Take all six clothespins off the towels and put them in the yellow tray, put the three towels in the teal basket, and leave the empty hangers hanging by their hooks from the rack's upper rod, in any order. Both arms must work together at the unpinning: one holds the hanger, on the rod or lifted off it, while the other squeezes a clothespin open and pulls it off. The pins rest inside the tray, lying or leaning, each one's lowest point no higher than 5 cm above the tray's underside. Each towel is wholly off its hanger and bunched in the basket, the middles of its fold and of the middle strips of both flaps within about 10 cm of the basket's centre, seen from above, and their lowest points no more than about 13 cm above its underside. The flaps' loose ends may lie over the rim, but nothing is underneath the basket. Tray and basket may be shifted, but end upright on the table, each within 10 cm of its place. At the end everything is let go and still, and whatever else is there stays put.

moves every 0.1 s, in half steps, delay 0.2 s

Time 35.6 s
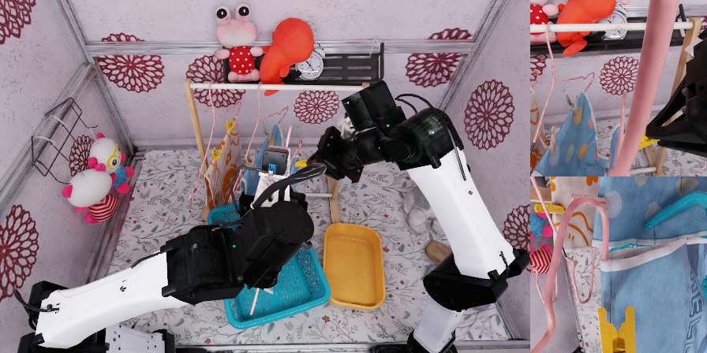C550 R523624361448574543575564481013 L508605340522516596598498478004

R496486500505498504490
R498490496
R500490496
R500492496 L498496501
R500492496 L498496501
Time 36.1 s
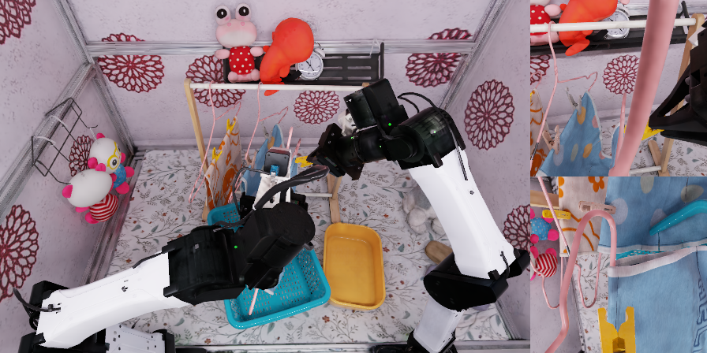C550 R523623363447572544574565483013 L508606340521516596598500479004

R500496496
R501496497
R501496497
hold
hold
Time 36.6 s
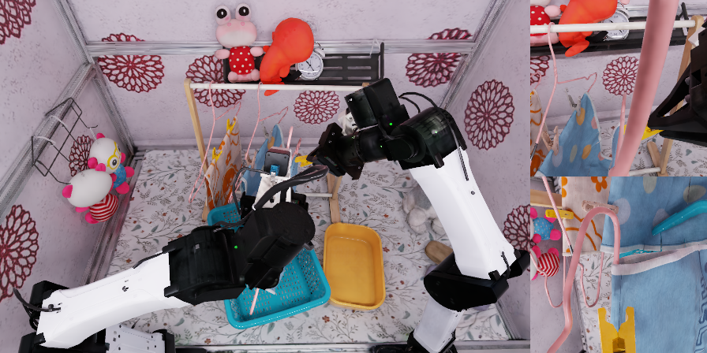C550 R523623362446571545573566483013 L508606340521516597598500479004

hold
hold
hold
hold
hold
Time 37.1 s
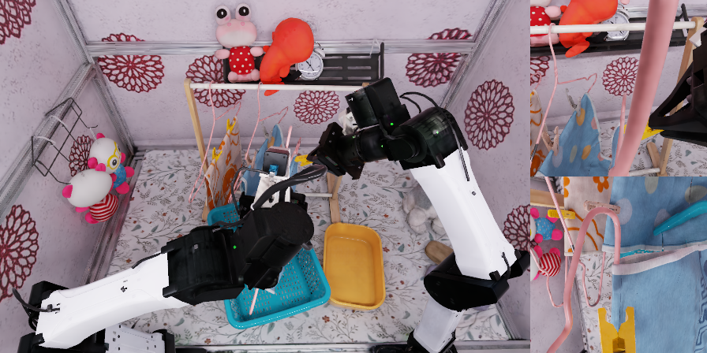C550 R523622362446571545573566484013 L507606340521516597598499479004

hold
R529500491501498513490
R557500482503496526490
R561494482505496529490
R547496486515500526490
R527518492517504518490
R527560492509508509490
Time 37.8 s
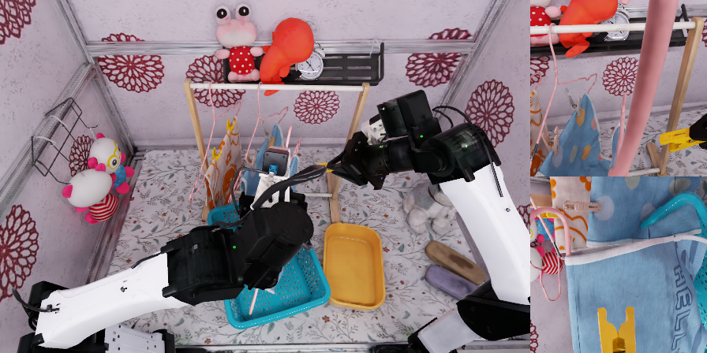C550 R534623358441567546567572480013 L507606340521516597598499479004

R521544505507510508490
R522542511509516504490
R524548510509520500490
R532574500505526493490
R528556505505524493490
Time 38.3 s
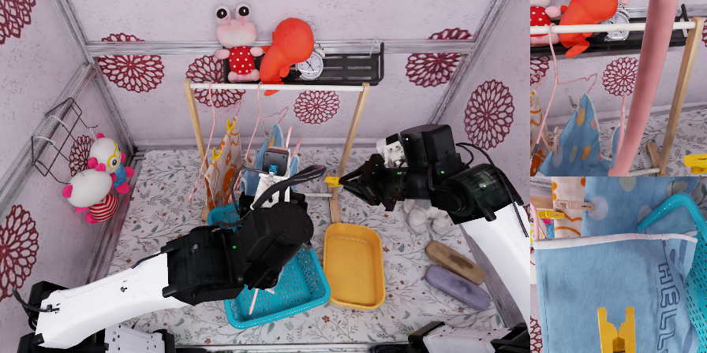C550 R540632353440562551563576482013 L507606340521516597598499479004

R526556506506522490490
R526564506506520485490
R531584499503520480490
R526568502502518483490
R524566503503514480490
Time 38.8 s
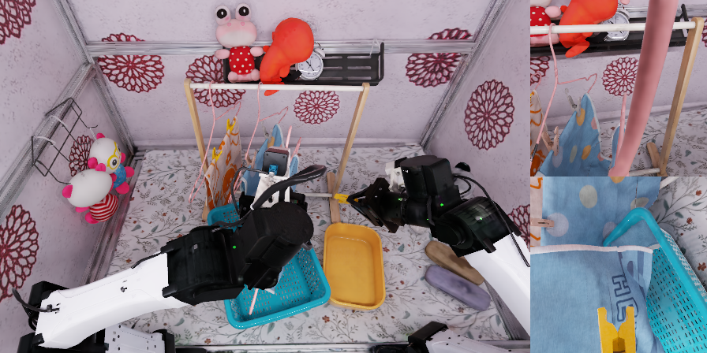C550 R546644350450564558565572477013 L507606340521516597598499479004

R525572504504512477490
R529590498502510471490
R524572498502508474490
R522570499502504471490
R523574501502502467490
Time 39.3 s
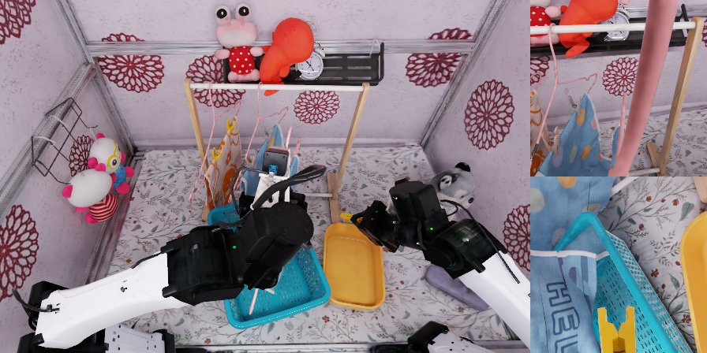C550 R551659346462570560573563473013 L507606340521516597598499479004

R527588494502500462490
R529596491500498459490
R530594492502498458490
R529584495503498460490
R528586496503498460490
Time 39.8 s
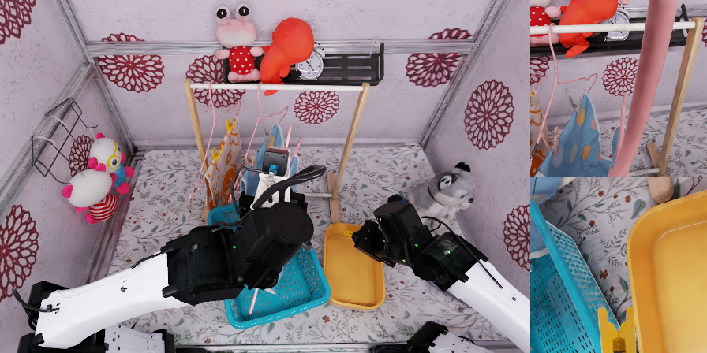C550 R555673343474577558584548474013 L507606340521516597598499479004

R528588496502498462490
R526588497501498465490
R522586499501500470490
R518576504504502477490
R515566506504502482490
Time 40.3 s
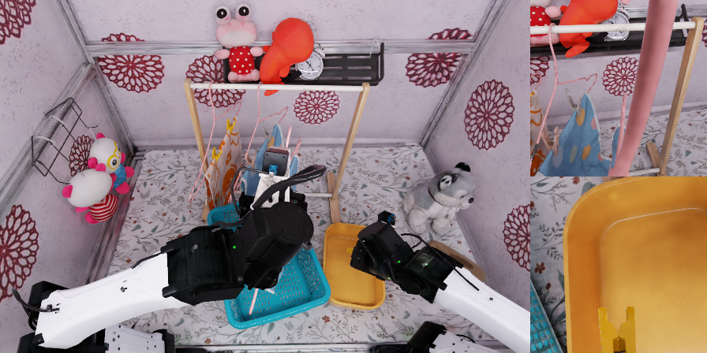C550 R559689340487582556593530478013 L507606340521516597598499479004

R513548507504502486490
R508540507504502491490
R507538505504502491490
R508542502502502492490
R510540501501502490490
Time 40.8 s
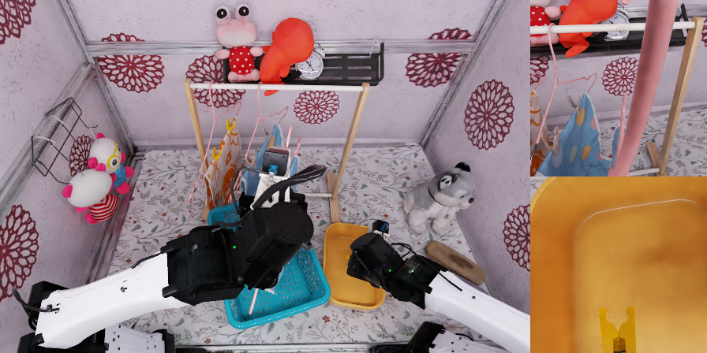C550 R560698340491582557594525478013 L507606340521516597598499479004

R510536501500504491490
R510534501500504491490
R512536500500504491490
R513536499500504491490
R512530498500504491490
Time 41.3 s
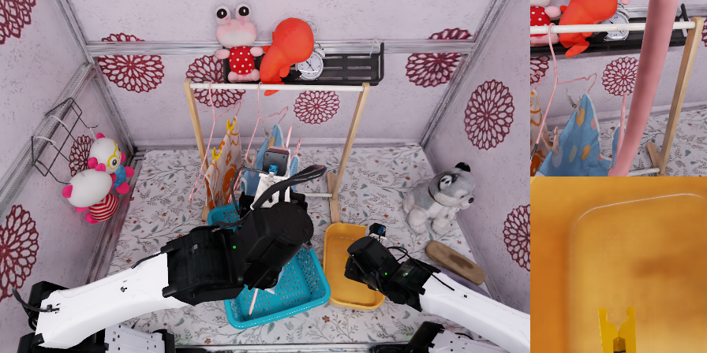C550 R559702341491581558594525479013 L507606340521516597598499479004

R512522498500504491490
R512518498500504491490
R514520497500504491490
R516520496500504491490
R516520496500504491490
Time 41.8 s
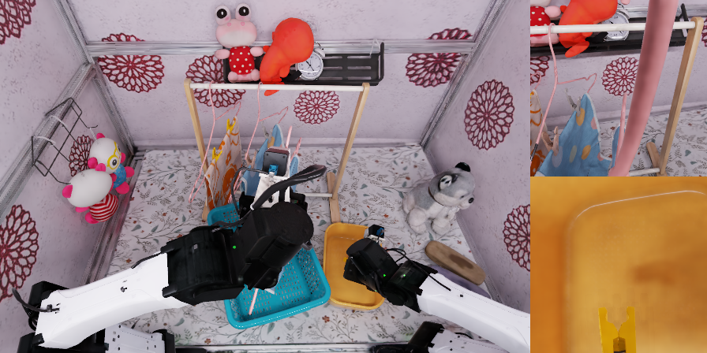C550 R559704341491581558594525479013 L507606340521516597598499479004

R514518497498504492490
R508510498
R504504500
hold
hold
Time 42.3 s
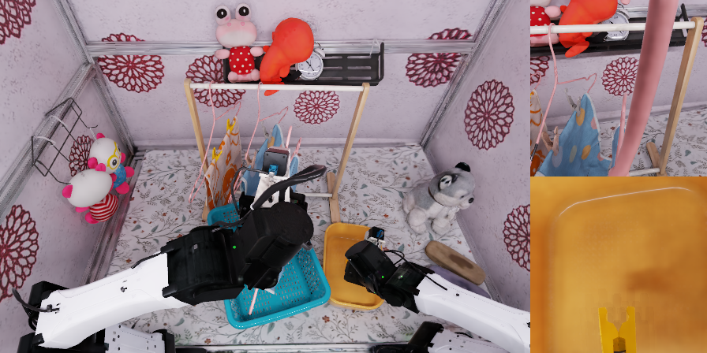C550 R561706340495581558595521478013 L507606340521516597598499479004

hold
hold
R500500500500500500530
R500500500500500500530
R500500500500500500522
hold
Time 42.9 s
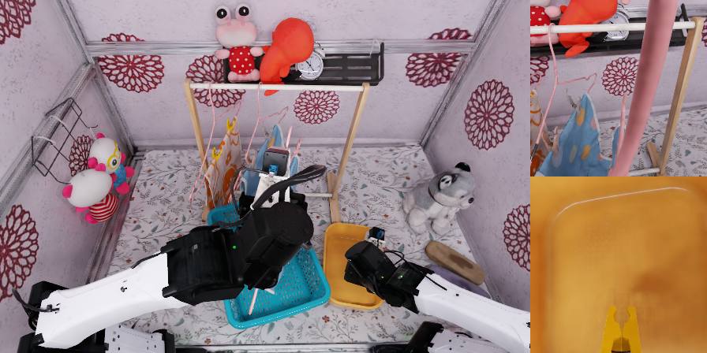C550 R561706340495581558595521478030 L507606340521516597598499479004

hold
hold
R500454496
R501408490
R497366486500498504500
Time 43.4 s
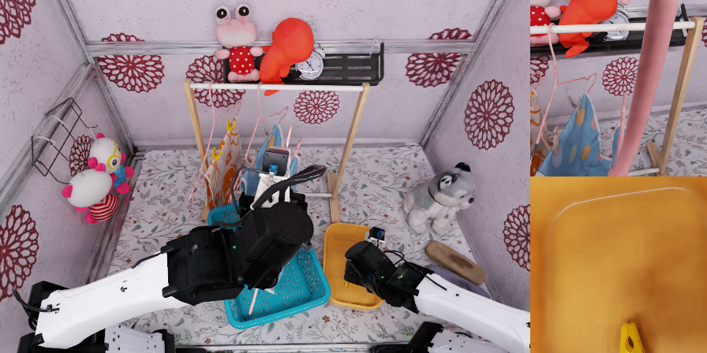C550 R561706340496582558595521477041 L507606340521516597598499479004

R497348481499498507500
R501366472493496516500
R499384464485494522500
R491400464482490533500
R483408466481488540500
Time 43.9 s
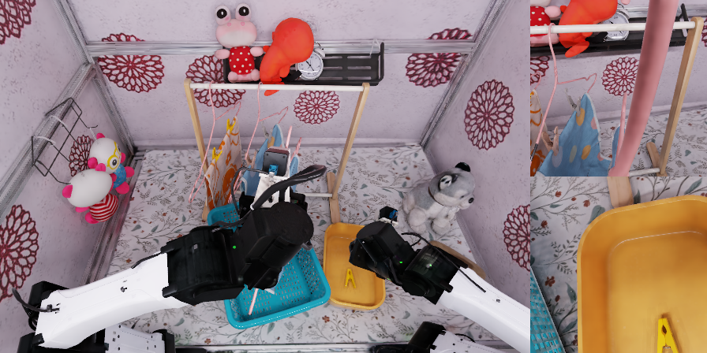C550 R558679341488577562593531480041 L507606340521516597598499479004

R473418467482484546506
R465420469484482550506
R458416470485480552506
R454410471487478555500
R447406470488476557500
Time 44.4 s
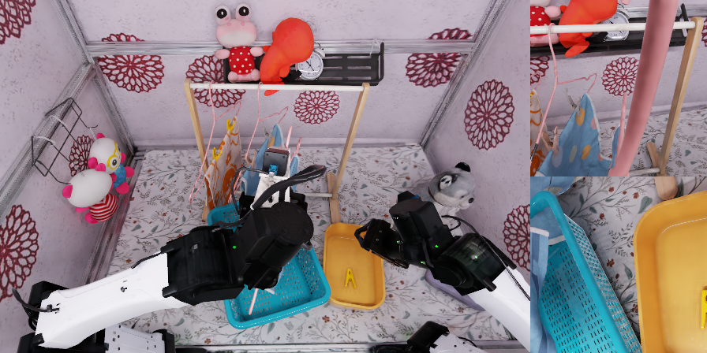C550 R556661338467575557582553479047 L507606340521516597598499479004

R444406469488474557500
R437406469487470555500
R433402466489466554500
R426406465489462550500
R422408466487458546500
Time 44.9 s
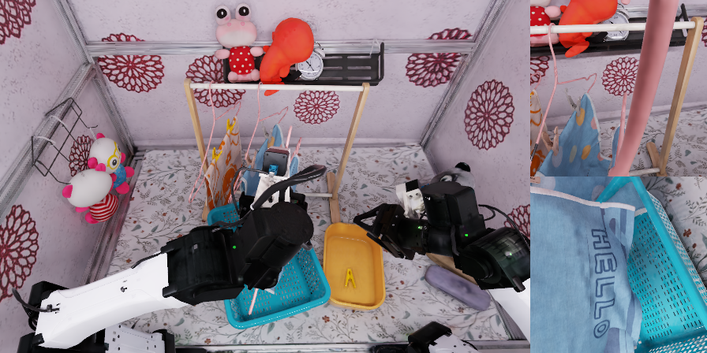C550 R548644336440562551563575483049 L507606340521516597598499479004

R414410465489452543500
R412410464492448539500
R410412461495446537500
R411412458495444537500
R437430464499458530500
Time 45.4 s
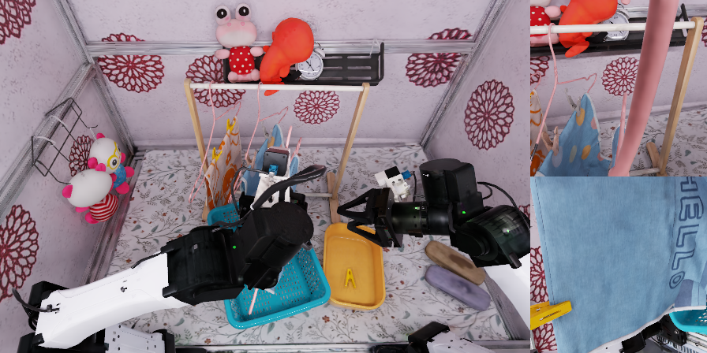C550 R535632333419551530549586486049 L507606340521516597598499479004

R465444469504472523500
R485458476504482516500
R489466481505486513500
R490468482506488511500
R491470484506490511500
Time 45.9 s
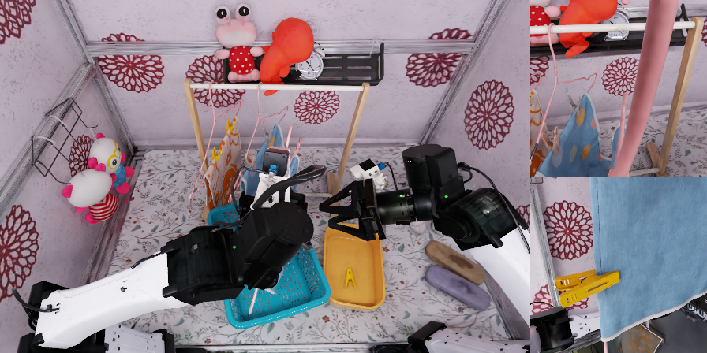C550 R526626330411543514542590490049 L507606340521516597598499479004

R493474488505492509500
R495482491503494505500
R499490494
R499496498
hold
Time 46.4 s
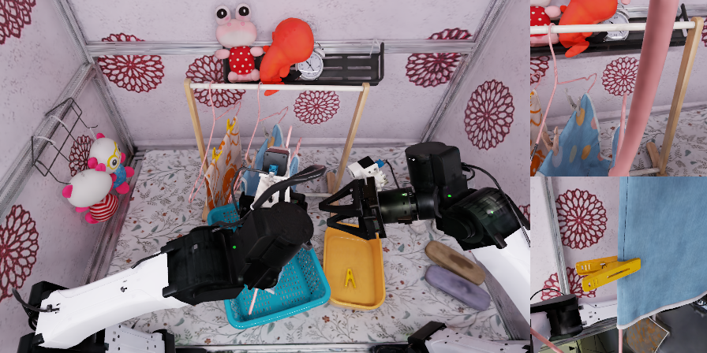C550 R525622328408538511538592493049 L507606340521516597598499479004

R501506502
R501506502
R501504502
R501504502
R501506502
R501504502
R501504502
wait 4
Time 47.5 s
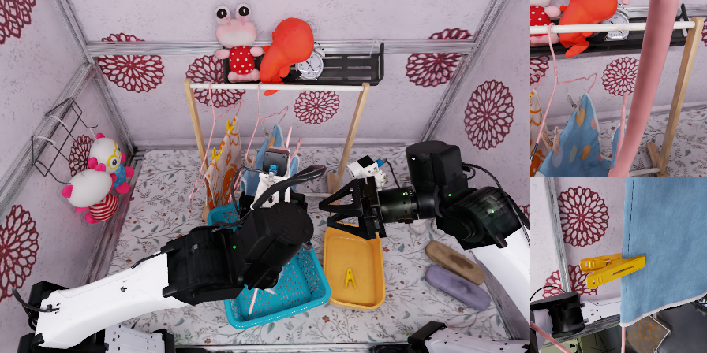C550 R525622328408538511538592493049 L507606340521516597598499479004

hold
R472506507
R443514513
R442514516
R436518529499508503500
R431518536497512504500
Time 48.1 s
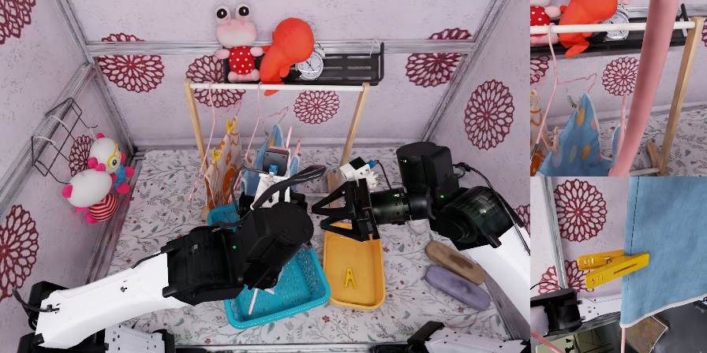C550 R520623327408539508539592495049 L507606340521516597598499479004

R439514529497510504500
R440516533499510503500
R444518535500512504500
R452518529500508504500
R462518526499508503500
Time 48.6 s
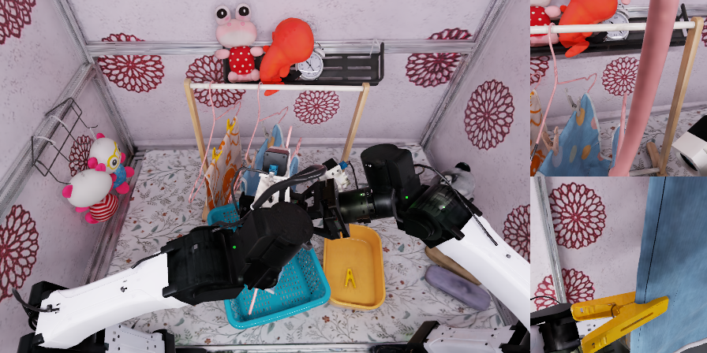C550 R508627330409540508540592494049 L507606340521516597598499479004

R478510522499508503500
R487504514500506504500
R496506509500504504500
R503512505
R516518500
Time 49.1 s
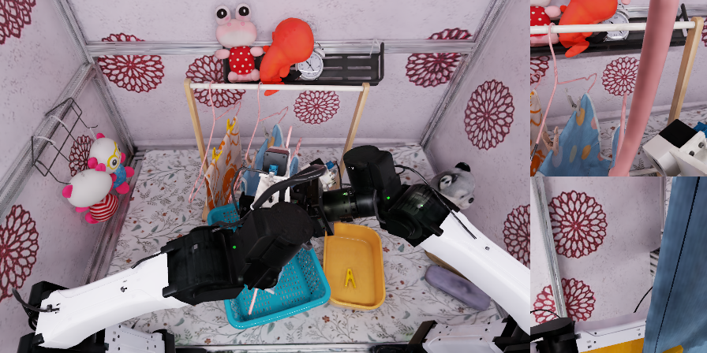C550 R503629333409540510539592493049 L507606340521516597598499479004

R532516496
R538514490
R539518492 L500496500
R535524492 L500496500
R533532493 L498496501
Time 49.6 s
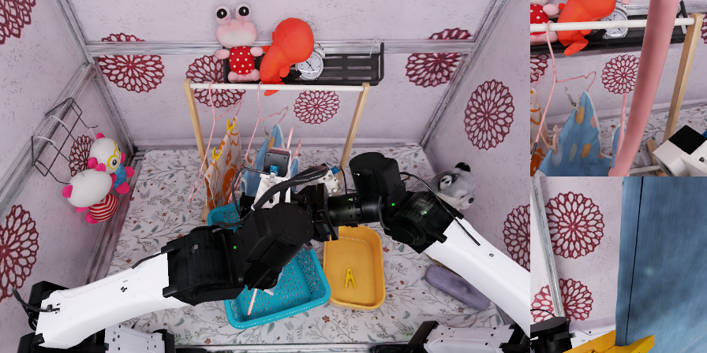C550 R506632332409539511538592493049 L508606340521517596598500478004

R528542493 L496494502
R525548495 L496494500
R519546497 L497494499
R513546499 L496494500
R511536499495500496500 L496494502
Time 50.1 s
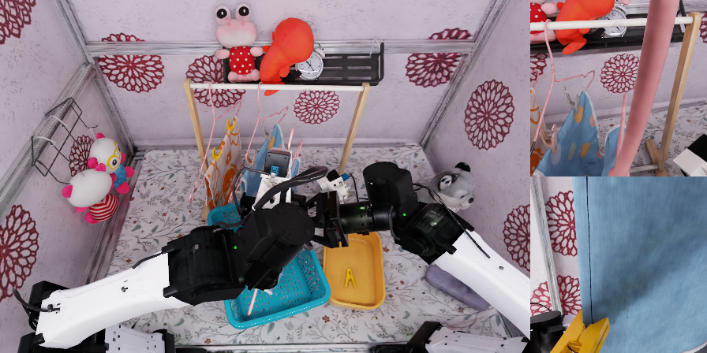C550 R511636331408537511536593494049 L508607340522517596598500478004

R508526498 L500494500
R519510497 L502496499
R529504491 L502496499
R541496487497502499508
R543494483497500499508
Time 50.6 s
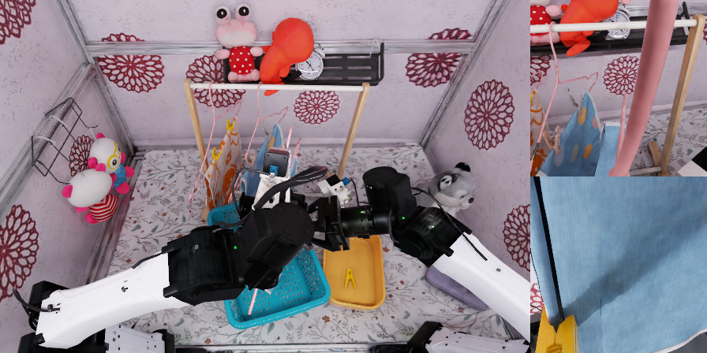C550 R513639331408538511537593494049 L507606340520516597598500479004

R536492482497498499505
R526492485
R514476488498498501513
R506456490501498502512
R502458492502498504506
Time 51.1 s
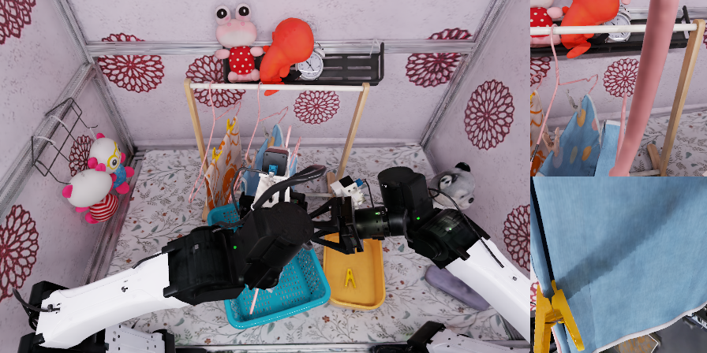C550 R519639329409539512539592492060 L507606340520515597598499480004

R502478495
R503502496
R501508497
R501506497
R499504498
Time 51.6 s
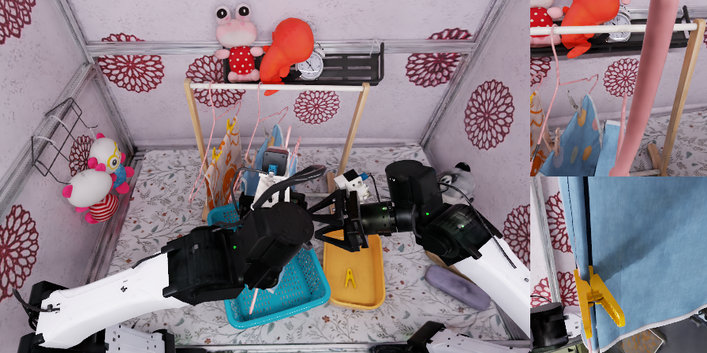C550 R520633329408538512538592493069 L507606340520515597598499480004

hold
hold
hold
R500504500
R501504502
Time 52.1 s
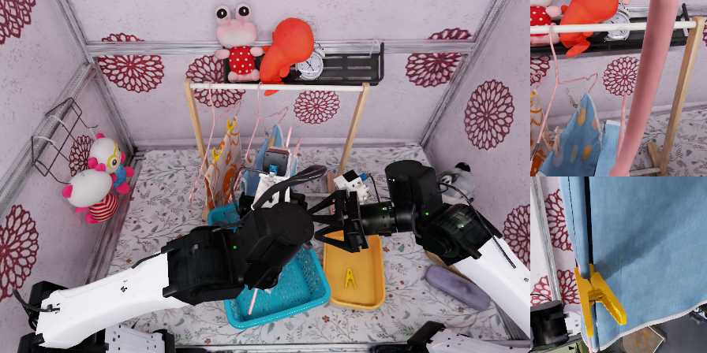C550 R520633328408538511537593493069 L507606340521516597598500479004

R501504502
hold
hold
hold
hold
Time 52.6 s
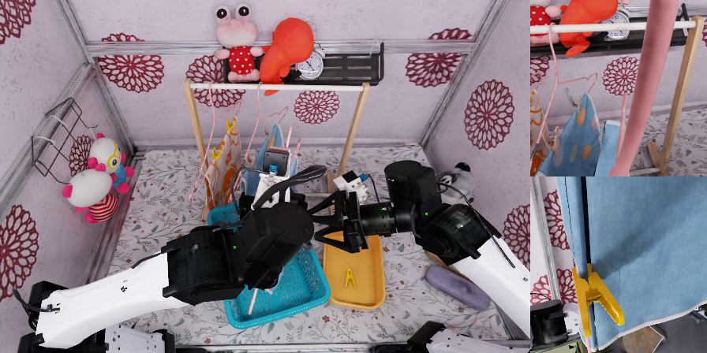C550 R520633328408538511538592493069 L507606340521516597598500479004

hold
R492494502500500500505
R485490502500500500505
R471492505
R464490509
R468482508505502504500
R470480512507504505500
R473478513507506505500
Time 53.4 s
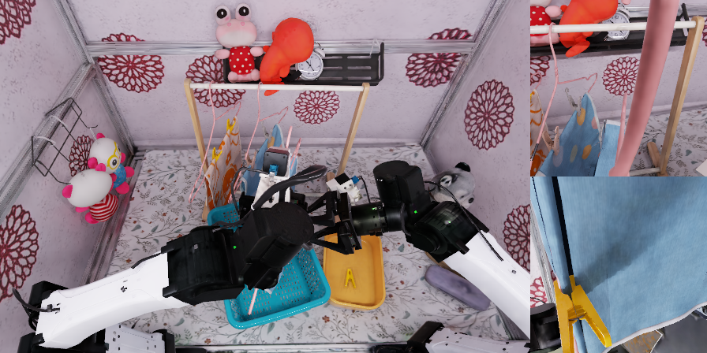C550 R516636329409541508540591490074 L507606340521516597598500479004

R472480511509504504500
R475482514507504505500
R480480513507504505500
R481472511508504507474
R479464507510502506474
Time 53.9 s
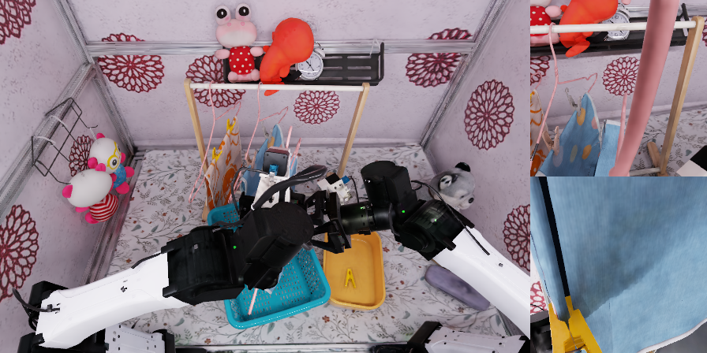C550 R512638330409541509540591489074 L507606340521516597598500479004

R482462505509502504460
R489470504506504503460
R495478503505504502464
R496490502503504501479
R499502503498506496485 L504496500
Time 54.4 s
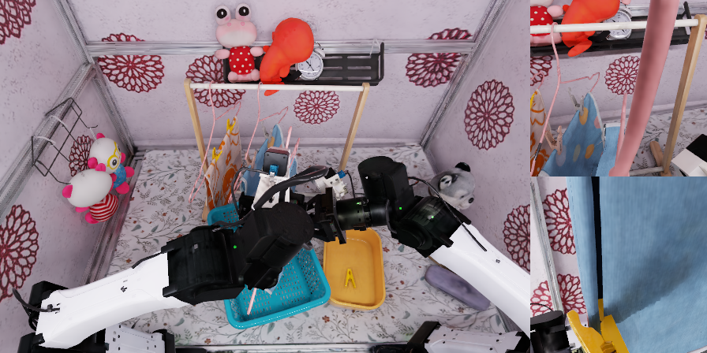C550 R510633331408538509537593493018 L507606340520516597598501480004

R499502503498506496486 L504496500
R499502503498504496486 L504496500
R500502504 L504496500
R500502504 L504496500
R499504503 L502496499
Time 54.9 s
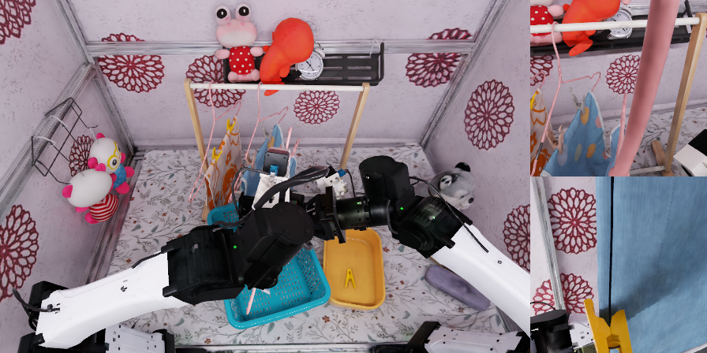C550 R509633331408537510537593494015 L507606340520516597598502480004

R499504503 L502496499
R499506503
R499506503
R499506503
R499506503
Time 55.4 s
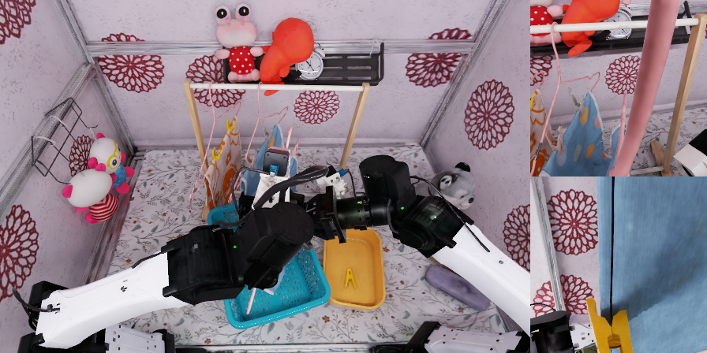C550 R509632331408538510537593493014 L507606340520516597598501480004

R499508503
R499508503
R501508502
R501508502
R501508502
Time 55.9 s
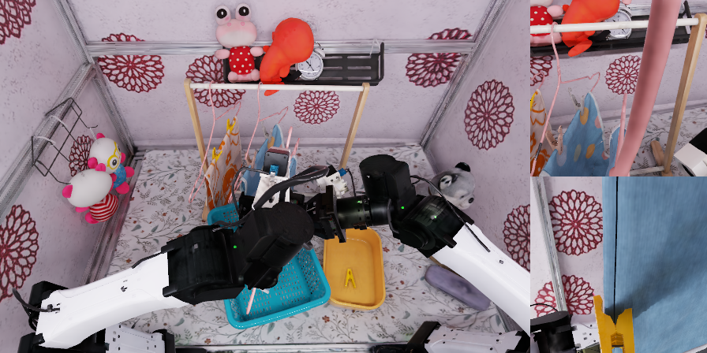C550 R509632331408538510537593492013 L507606340520516597598501480004

R501508502
R501508502
R501508502
R501508502
R500508500
